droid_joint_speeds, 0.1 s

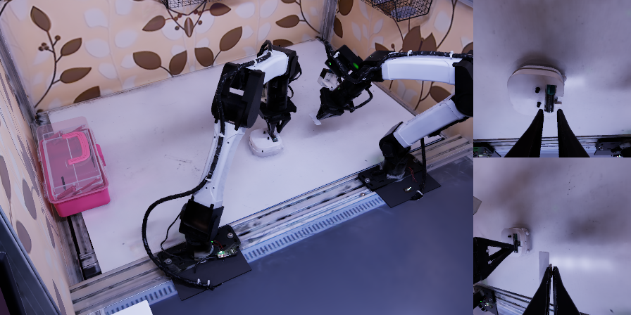R joints 23 58 38 -42 -6 39, 217 -190 103, 40 29 -87, -16 -91 -38, 1. L joints -55 130 114 -77 1 -50, 255 -55 70, -1 0 -100, -9 -100 0, 18. Camera -621 516 950, 64 -33 -69, -45 -89 0

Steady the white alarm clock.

[0.00, 0.00, 0.00, 0.00, 0.00, 0.00, 1.00, -0.01, -0.03, -0.04, 0.02, -0.03, -0.01, 0.80]
